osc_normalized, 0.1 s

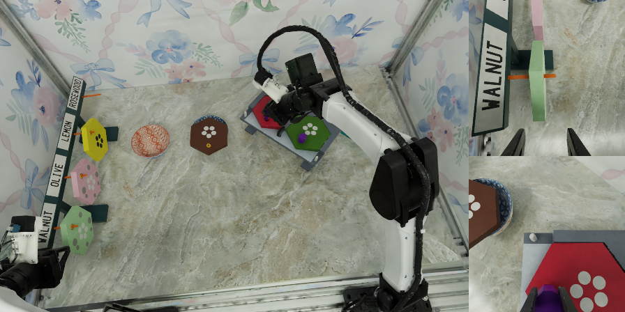R 517 -78 139, 42 46 -78, 73 -69 -1, 19. L 165 448 167, 61 -9 -78, -5 -100 7, 38. Camera 3 52 853, 47 -2 -88, -9 -100 -2

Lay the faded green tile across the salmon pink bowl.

[0.000, 0.000, 0.000, 0.000, 0.000, 0.000, 1.00, 0.012, 0.000, -0.022, -0.001, 0.004, -0.004, 0.17]
